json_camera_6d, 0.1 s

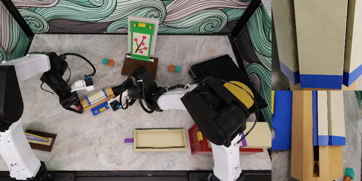R -90 3 755, -81 -3 59, -30 -84 -45, 24. L -241 73 724, 41 71 57, 42 40 -81, 57. Camera 708, 1 -47 -88
{"right": {"position": [-0.090, 0.003, 0.755], "rotation": [-0.504, 0.540, -0.674, -0.299, -0.841, -0.450], "gripper": 0.024}, "left": {"position": [-0.241, 0.073, 0.724], "rotation": [0.807, -0.574, 0.136, 0.423, 0.403, -0.812], "gripper": 0.057}}

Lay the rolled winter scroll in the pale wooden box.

{"right": {"position": [-0.090, 0.003, 0.755], "rotation": [-0.504, 0.541, -0.674, -0.300, -0.841, -0.451], "gripper": 0.000}, "left": {"position": [-0.239, 0.069, 0.724], "rotation": [0.798, -0.590, 0.121, 0.422, 0.405, -0.811], "gripper": 0.018}}
